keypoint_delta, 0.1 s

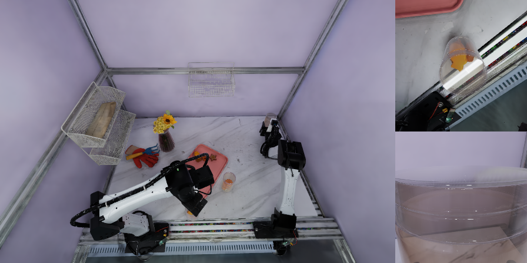R 482 827 738, 18 -3 98, 98 -2 -18, 63. L -35 687 195, 6 100 1, 77 -4 -64, 93. Camera 899, 0 78 63, 100 0 0

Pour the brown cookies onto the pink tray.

R501515500510503497487506502 L500500500503500497496500503
